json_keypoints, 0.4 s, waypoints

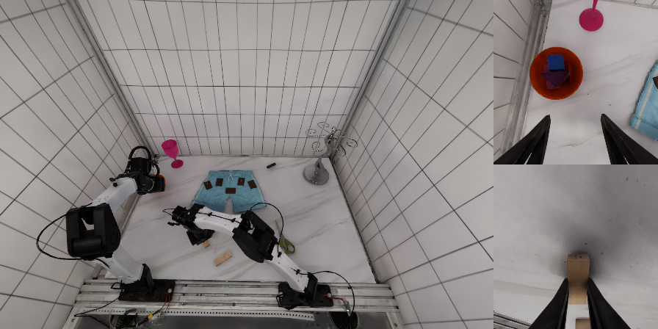R 201 120 19, 6 5 -100, 57 -82 -1, 24. L 411 375 112, 48 10 -87, 20 -98 0, 68. Camera -124 -89 880, 67 2 -74, 2 -100 -1
{"right": {"points": [193.8, 114.3, 138.4, 188.2, 137.8, 18.9, 213.2, 102.0, 18.6]}, "left": {"points": [354.0, 363.1, 216.6, 420.0, 331.8, 111.8, 402.8, 417.9, 112.0]}}

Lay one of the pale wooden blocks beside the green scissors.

{"right": {"points": [198.5, 94.4, 173.5, 200.2, 107.8, 53.8, 211.6, 91.4, 53.8]}, "left": {"points": [353.3, 363.7, 216.7, 419.7, 332.4, 112.1, 402.3, 418.5, 112.1]}}
